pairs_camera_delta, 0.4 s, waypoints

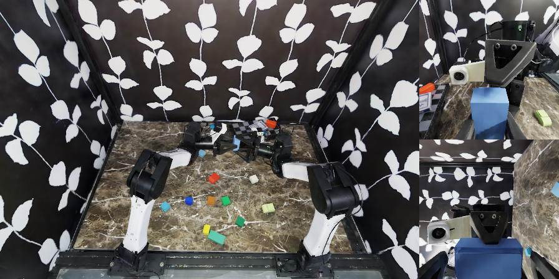R 120 19 872, -95 -24 21, 1 65 76, 93. L 103 16 878, 100 1 2, 1 76 -66, 31. Camera 898, 1 -64 -77

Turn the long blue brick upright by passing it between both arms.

R: position x=-2 y=-4 z=+2 rotation rx=-0.2 ry=+0.9 rz=+0.8 | L: position x=+0 y=+0 z=+0 grip=-31
